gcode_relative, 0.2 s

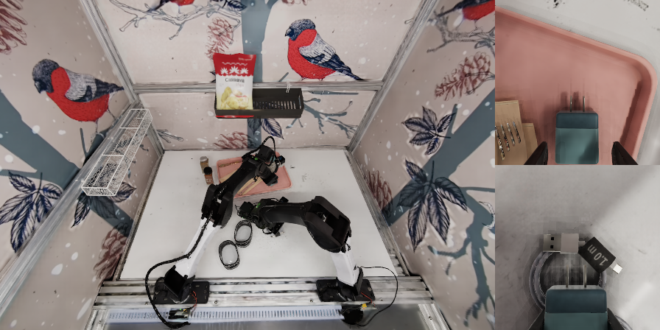R 276 -75 19, 39 -41 -83, -70 -72 3, 39. L 495 -73 50, 27 -46 -85, -86 -51 1, 52. Camera -122 56 887, 65 0 -76, -1 -100 -1

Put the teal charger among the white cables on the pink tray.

T1 G91 G1 X-0.1 Y-1.6 Z11.0 A-0.3 B-0.2 C0.1 S33.9
T2 G91 G1 X-1.6 Y2.1 Z18.7 A-0.5 B-0.8 C0.0 S51.8
